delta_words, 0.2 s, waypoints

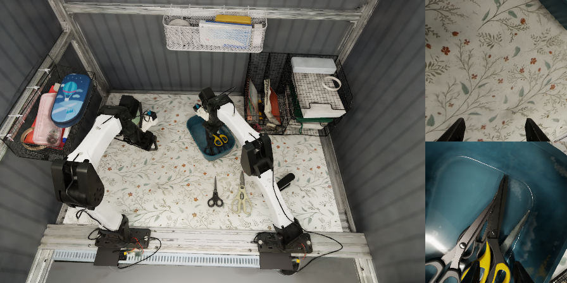R 5 891 631, -5 97 25, 65 -15 74, 32. L -258 812 490, 25 96 12, 88 -18 -44, 60. Camera 963, 0 85 53, 100 0 0

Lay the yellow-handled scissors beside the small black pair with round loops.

R right 2 down 30 away 1 tipnear 2 cw 1 tipright 1 close 1 L right 0 open 1
